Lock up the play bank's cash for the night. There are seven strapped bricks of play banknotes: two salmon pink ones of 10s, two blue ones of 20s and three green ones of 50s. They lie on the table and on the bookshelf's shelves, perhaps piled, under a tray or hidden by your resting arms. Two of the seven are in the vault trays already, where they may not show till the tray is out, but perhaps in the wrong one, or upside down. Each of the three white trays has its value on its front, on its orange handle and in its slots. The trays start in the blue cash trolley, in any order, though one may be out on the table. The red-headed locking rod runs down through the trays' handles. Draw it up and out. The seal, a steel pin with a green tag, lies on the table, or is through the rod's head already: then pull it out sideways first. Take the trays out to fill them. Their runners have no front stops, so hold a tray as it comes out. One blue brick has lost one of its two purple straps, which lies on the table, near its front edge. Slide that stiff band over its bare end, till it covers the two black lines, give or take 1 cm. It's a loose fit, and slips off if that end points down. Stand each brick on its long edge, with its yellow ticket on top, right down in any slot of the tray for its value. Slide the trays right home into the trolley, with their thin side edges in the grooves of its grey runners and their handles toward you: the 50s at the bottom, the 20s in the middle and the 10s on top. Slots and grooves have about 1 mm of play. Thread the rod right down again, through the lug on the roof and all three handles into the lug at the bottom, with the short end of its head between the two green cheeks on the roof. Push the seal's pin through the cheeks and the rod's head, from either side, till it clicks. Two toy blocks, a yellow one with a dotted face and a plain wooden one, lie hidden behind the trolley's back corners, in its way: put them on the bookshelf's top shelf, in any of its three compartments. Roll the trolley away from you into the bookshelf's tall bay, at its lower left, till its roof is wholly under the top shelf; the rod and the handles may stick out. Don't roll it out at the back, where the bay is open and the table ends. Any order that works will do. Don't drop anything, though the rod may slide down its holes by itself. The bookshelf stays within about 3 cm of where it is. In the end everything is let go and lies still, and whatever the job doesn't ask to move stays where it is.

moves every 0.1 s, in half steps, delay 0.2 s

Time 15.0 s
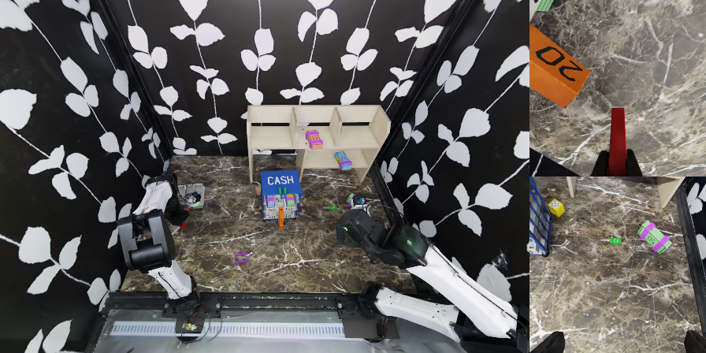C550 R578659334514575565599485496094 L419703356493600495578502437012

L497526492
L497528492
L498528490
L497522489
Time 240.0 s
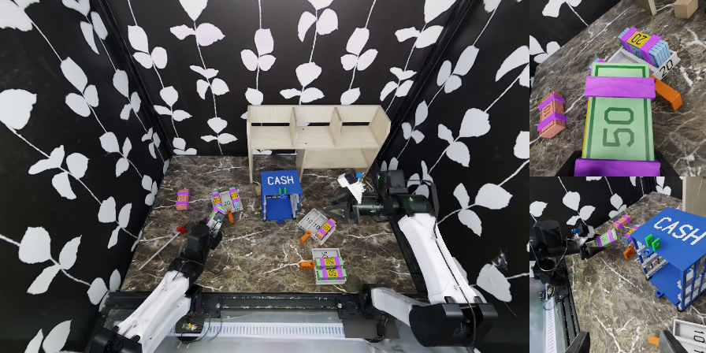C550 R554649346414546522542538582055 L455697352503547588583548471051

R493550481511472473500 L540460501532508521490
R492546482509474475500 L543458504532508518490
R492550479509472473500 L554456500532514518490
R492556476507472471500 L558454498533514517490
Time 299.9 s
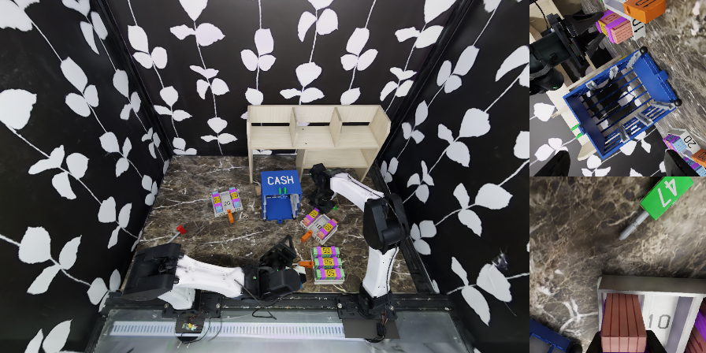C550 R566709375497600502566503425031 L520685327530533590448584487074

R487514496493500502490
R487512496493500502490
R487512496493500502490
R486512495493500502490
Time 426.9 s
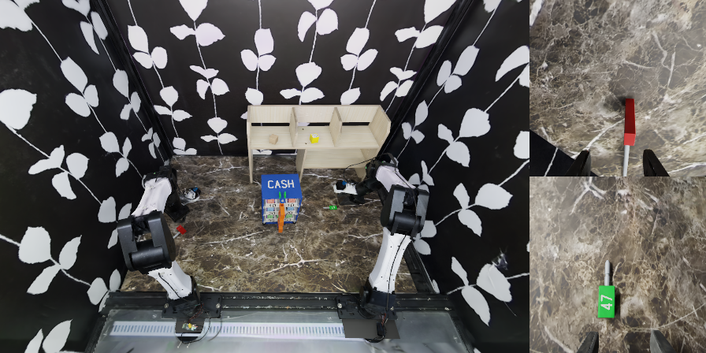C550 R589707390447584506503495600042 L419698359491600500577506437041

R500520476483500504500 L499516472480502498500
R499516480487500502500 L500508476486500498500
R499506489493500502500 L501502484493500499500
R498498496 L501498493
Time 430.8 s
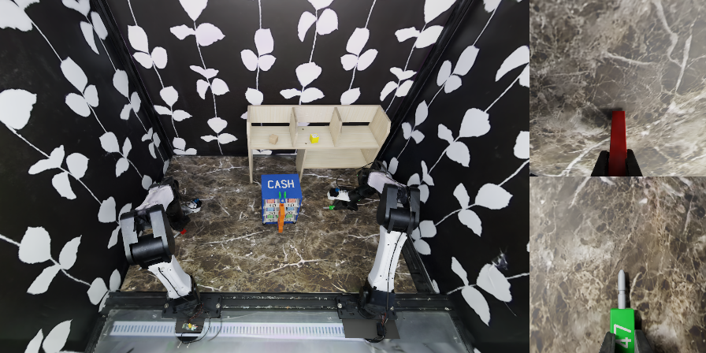C550 R585718387446584500503502600017 L417711354492599491577500436011

R501498501500500500490 L500498500499500501490
hold
hold
hold
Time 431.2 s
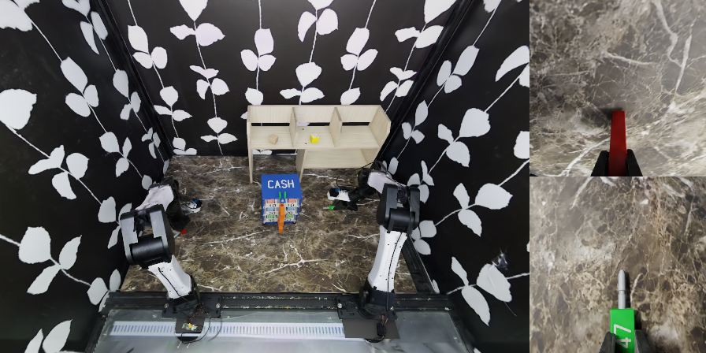C550 R585718387446584500503502600017 L417711354492599491577500436011

hold
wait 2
R497464497499500499490 L504468490497498497490
R494432495497500500490 L510438482494496495490
R473396497501506496490 L544410494510486492490
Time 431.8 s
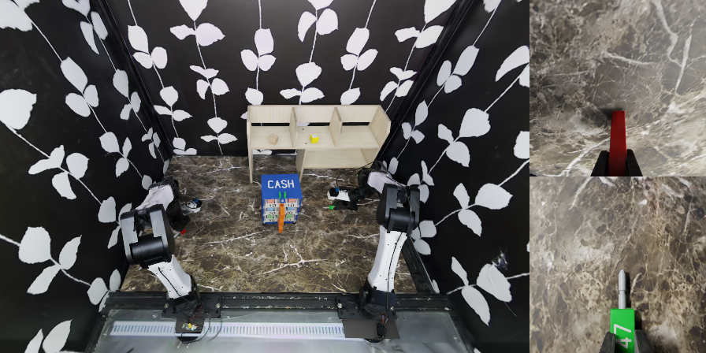C550 R585718387446584500503502600017 L417711354493599490577499436011

R450370501507510493490 L575392506526476489490
R429350492515510492490 L604384505540470485490
R422342491521510492490 L614380508547466483490
R427348482522512493490 L612384507550464480490
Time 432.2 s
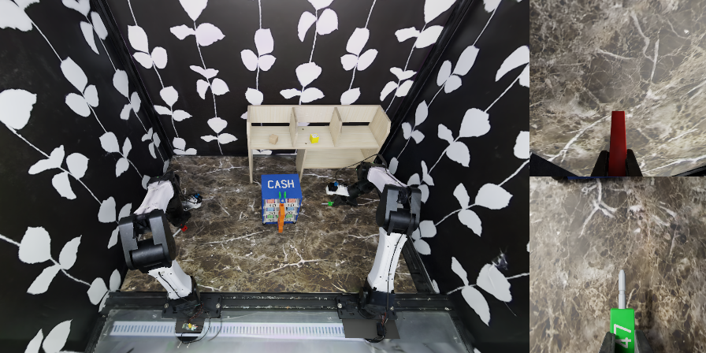C550 R579707388446584500504503600017 L423700354494600493580500440011

R432362474519512493490 L611388509550462478490
R436372464518514495490 L608388512551462479490
R437376456520514496490 L606384517554462479490
R436380448521514498490 L602380522557462482490
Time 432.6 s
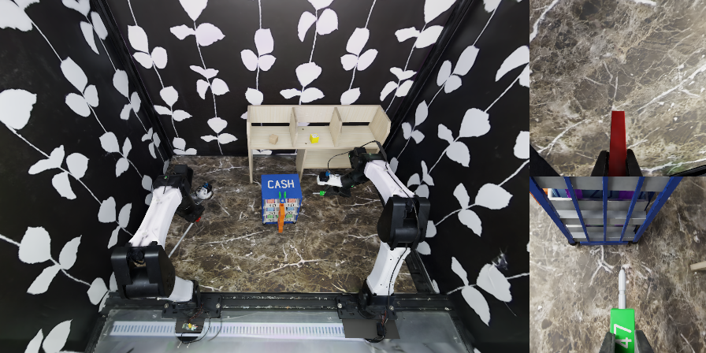C550 R567686385447584509505493600017 L438685353499599512586507449012

R433386442523514499490 L592378524559460483490
R445420450517512499490 L575386527554462484490
R460448464513510498490 L561396528552464485490
R471470479510510498490 L551402527550466486490
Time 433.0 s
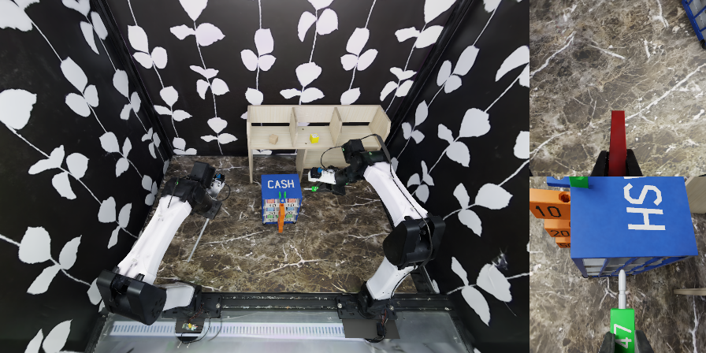C550 R553667376447583518507483598017 L457670353504594534591511460012

R485482492511508497490 L531420525543470488490
R491486498514506499490 L535416524545474486490
R492486500517504499490 L541410523546476485490
R489488501518502500490 L552400523550476483490
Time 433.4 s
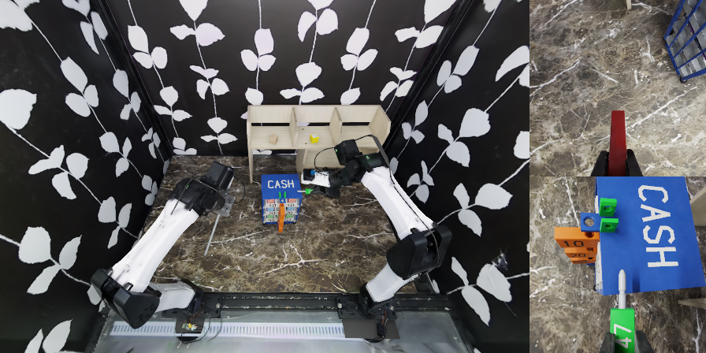C550 R545661370446582518507482598017 L469659354502587550595514472012

R490486505518502500490 L541414523543480485490
R497494506517504499490 L539418525542478484490
R505500507514504499490 L544418523542478484490
R507508501513504498490 L555408523546478482490
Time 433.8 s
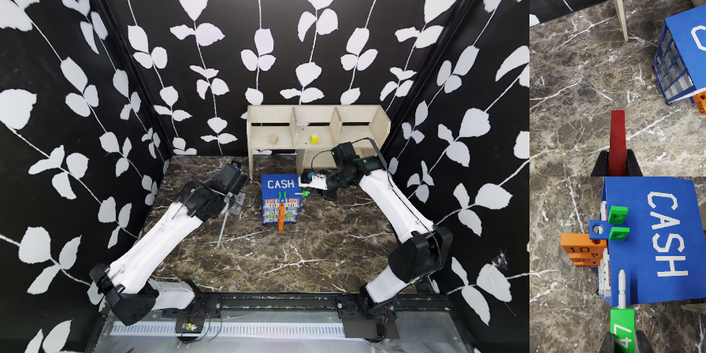C550 R543662368446582518506482598017 L477649353502578563597515479012

R507502504513504498490 L545418519540482482490
R505492507514504499490 L541416521542478481490
R505482510517504499490 L543412518543478482490
R505482510516504501490 L553404516547478481490
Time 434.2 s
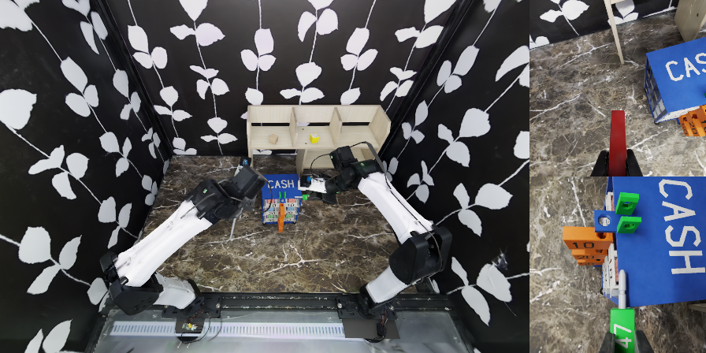C550 R543666367447583517506483598017 L486641354501568573598515485012

R505482510516504501490 L540418512540482482490
R505482510514504499490 L536418514540480482490
R505484507513504501490 L540412512542480481490
R502490507508504500490 L552404512546480479490
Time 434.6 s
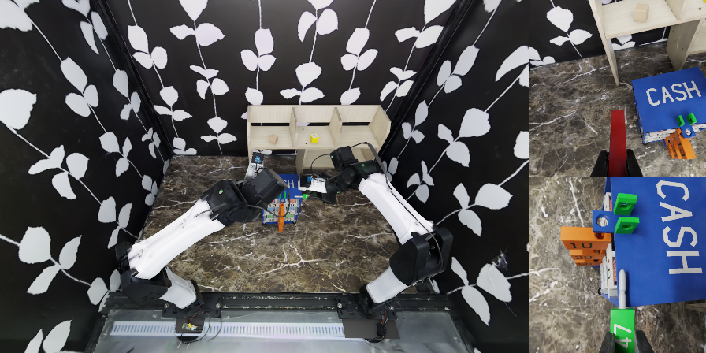C550 R543666367447582519506481598017 L496633354500557582599513491012

R502498504 L540420506540484482490
R500502503 L537420507537484483490
L540414506536484481490
L554406506539484478490
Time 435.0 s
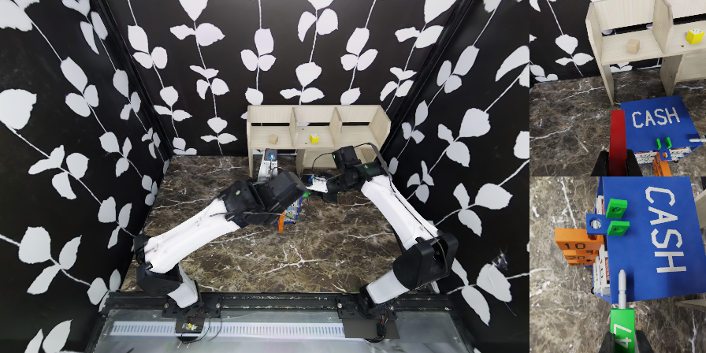C550 R544663368447581524508476597017 L505625354498544590599511497012

L541424502532486483490
L536438502526488483490
L530444503522492482490
L531446501520494481490
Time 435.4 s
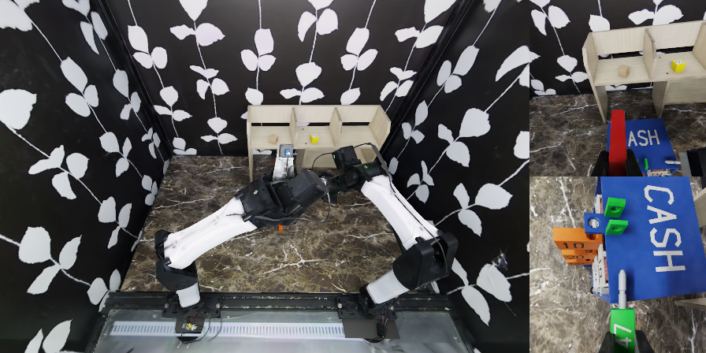C550 R544664368447581525508476597017 L515617355497532595600507501012

L524454500516494482490
L517460505515494481490
L512466508515494481490
L502476507513496482490
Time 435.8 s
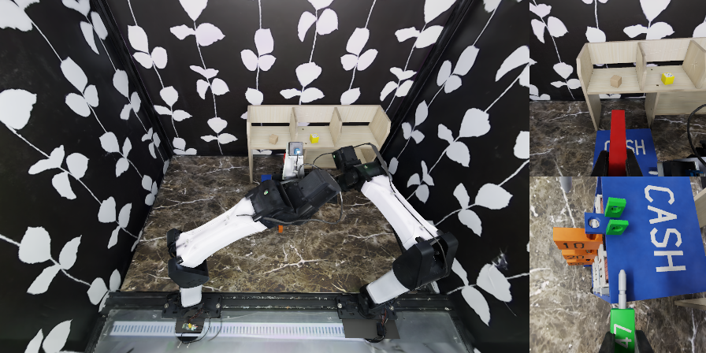C550 R544664368447581524508476597017 L521613355498527596600502502012

L498484509512496484490
L488484508511496485490
L479468505512496481490
L473462503510496480490
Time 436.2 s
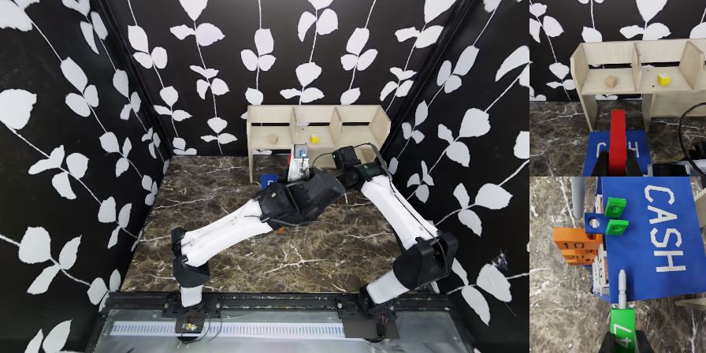C550 R544664368447581524508476597017 L525617356498526597600502502012

L469462504509496481490
L469470504509496484490
L472472504509496487490
L478470504508496488490
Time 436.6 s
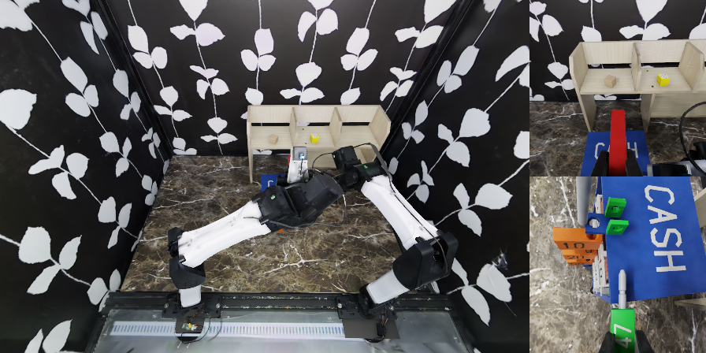C550 R544664368447581524508476597017 L524617356498525597600500502012

L482468505508496488490
L481468507508496488490
L481468507508496488490
L481468507506494487490
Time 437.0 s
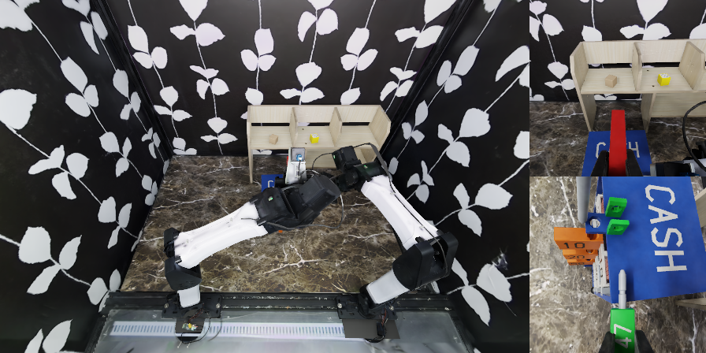C550 R544664368447581524508476597017 L523618356499525597600500501012

L481468507506494487490
L482470505506494487490
L483472504507494490490
L487476502505496491490
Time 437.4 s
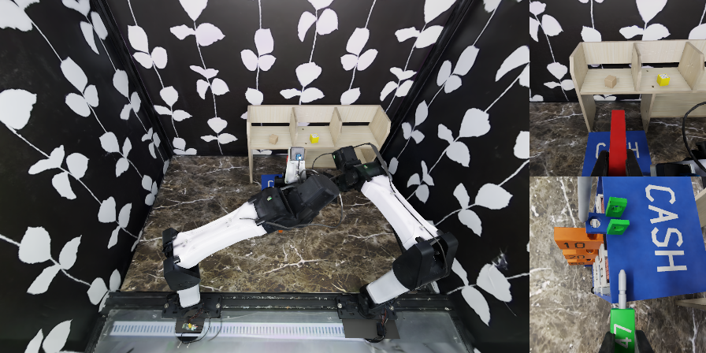C550 R544664368447581524508476597017 L523617356499524597600499501012

L500490494
L510502492
L511508494
L510510495
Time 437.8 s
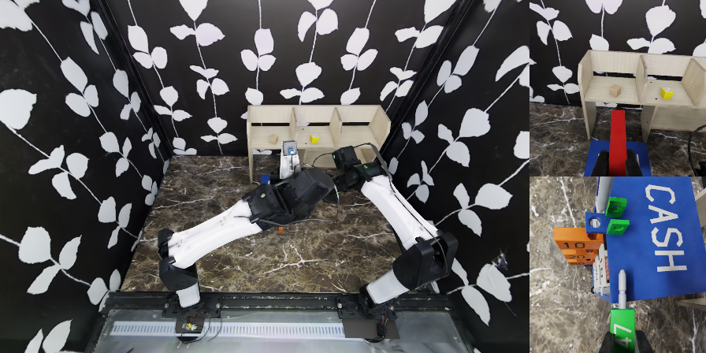C550 R544664368447581524508476597017 L520613357497521598600493505012

L507510498
L506510497
L506510497
L507508498
L506508500
L506506500
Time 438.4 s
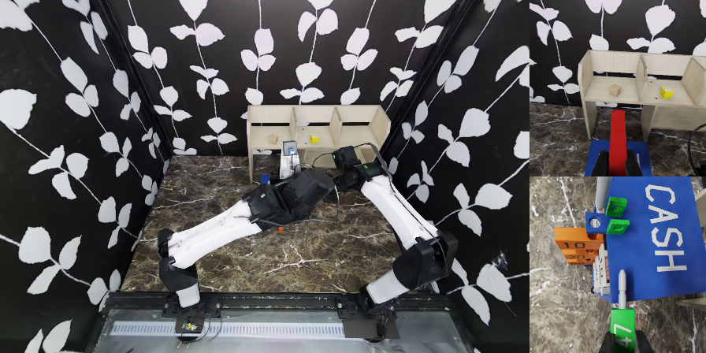C550 R544664368447581524508476597017 L520613357497521598600494505012

L506506500
L504506501
L504504501
L504504501
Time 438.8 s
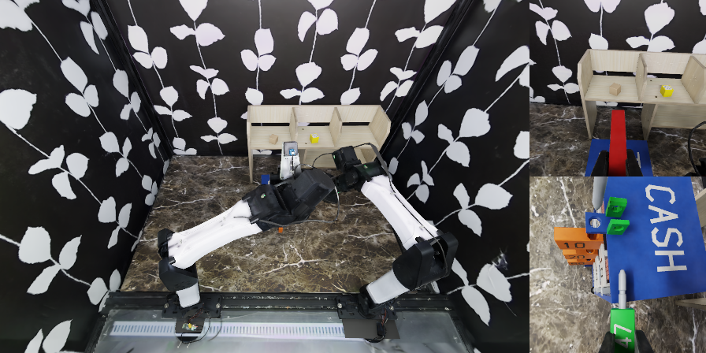C550 R544664368447581524508476597017 L520613357497522598600494504012

L503504500
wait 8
L504506504
L507510504500498503490
L509512505
L509514505500498503490
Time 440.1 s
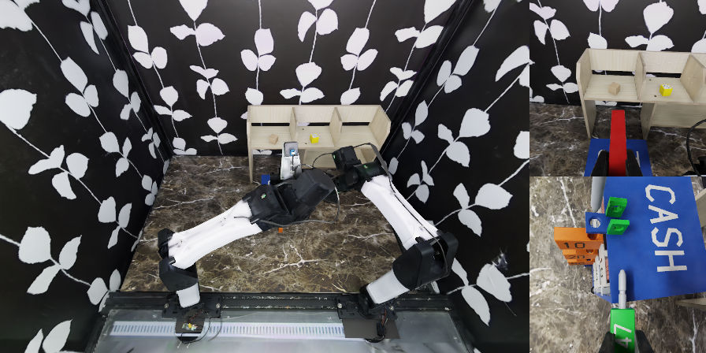C550 R544664368447581524508476597017 L520613357498522598600495504012

L507512504500498503490
L507510504500498503490
L507510504
L507512504500498503490
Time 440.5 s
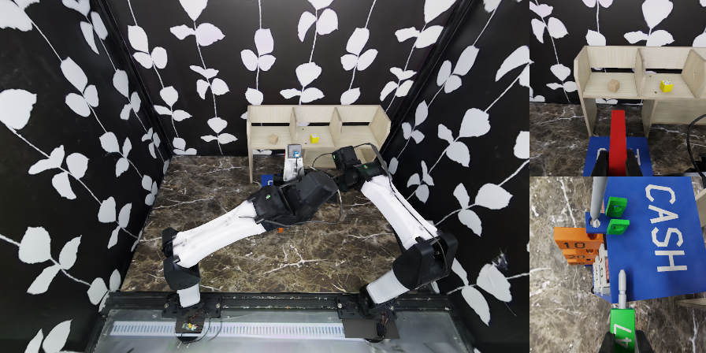C550 R544664368447581524508476597017 L522616358497523597600497504012

L504512504500498503490
L506512505499498504490
L504508504
L503504503
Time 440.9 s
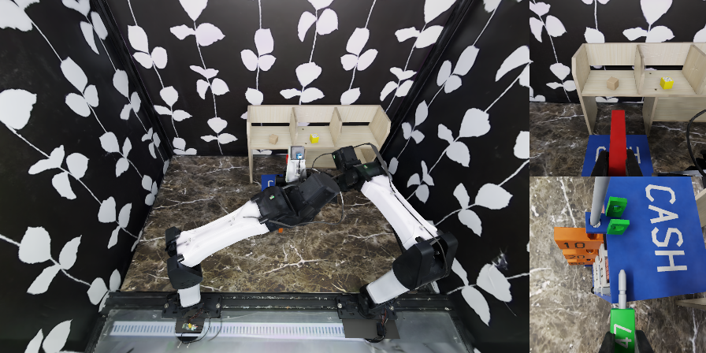C550 R544664368447581524508476597017 L523618358497523597600500504012

hold
L494492500
L493490499
L494490500
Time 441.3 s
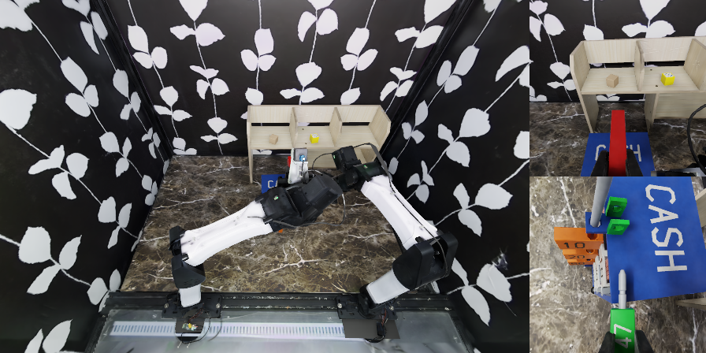C550 R544664368447581524508476597017 L525621358496524597600502504012

L494490500
L494490500
L494492500
L497494500
L497496500
L497496500
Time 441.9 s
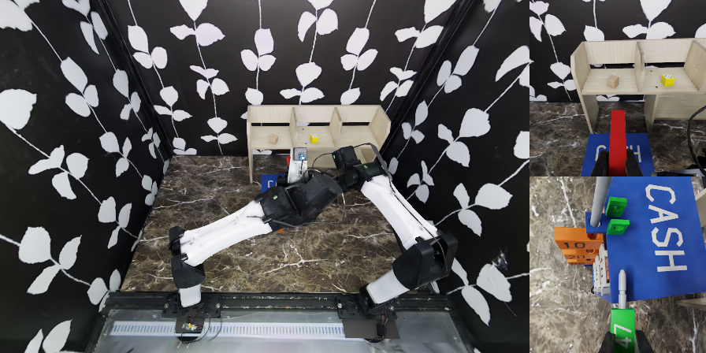C550 R544664368447581524508477597017 L524620358496524597600502504012

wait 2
L500502500501500496490
L501506501504500493490
L500514500504500493490
L499518499502502491490
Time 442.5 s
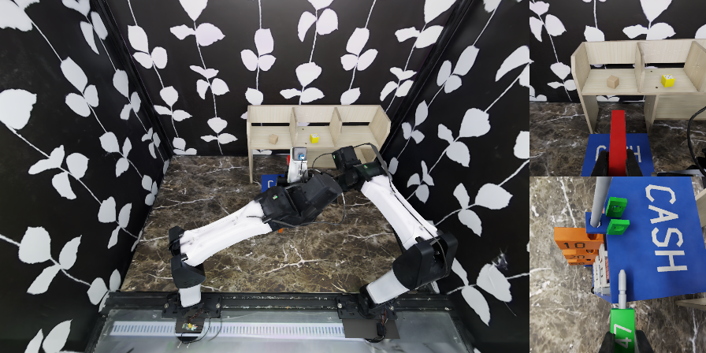C550 R544664368447581524508477597017 L524620358496524597600501504012

L497510497504502490490
L494506497504502487490
L496506496504502487490
L497510497505502488490
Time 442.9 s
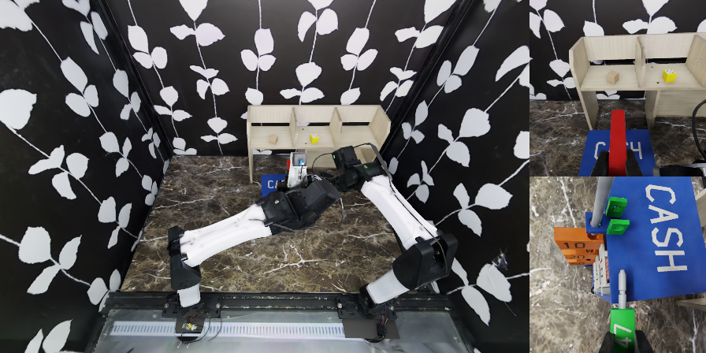C550 R544664368447581524508477597017 L524625358495524597600502504012

L499516499504502490490
L499516499504502490490
L499514499502502489490
L497514497504502487490
